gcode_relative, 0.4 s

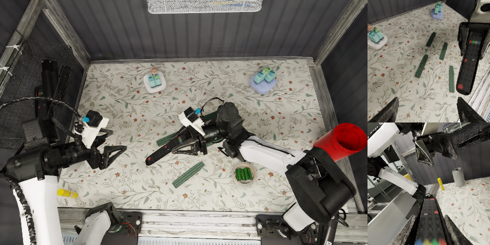R 217 72 238, -35 94 1, 86 32 -39, 35. L 217 243 279, 50 -64 -59, -70 -69 16, 73. Camera -1 -3 868, 42 7 -90, 2 -100 -6

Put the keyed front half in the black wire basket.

T1 G91 G1 X-2.1 Y-0.2 Z4.4 A0.3 B-1.7 C0.4 S0.0
T2 G91 G1 X-24.0 Y-34.9 Z-23.9 A-4.3 B2.3 C-9.3 S73.5
